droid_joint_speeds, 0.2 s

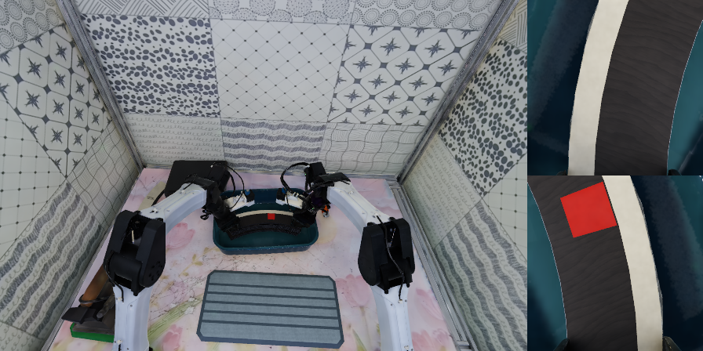R joints 17 133 116 -59 -19 -54, 467 -95 65, 10 38 -92, 96 -29 -1, 55. L joints -17 122 98 -49 15 41, 444 123 65, 18 -34 -92, -87 -49 1, 55. Camera -55 14 820, 69 1 -72, 4 -100 2

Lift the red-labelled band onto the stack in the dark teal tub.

[0.00, 0.00, 0.00, 0.00, 0.00, 0.00, 0.53, 0.01, -0.01, 0.00, 0.03, -0.02, 0.01, 0.53]
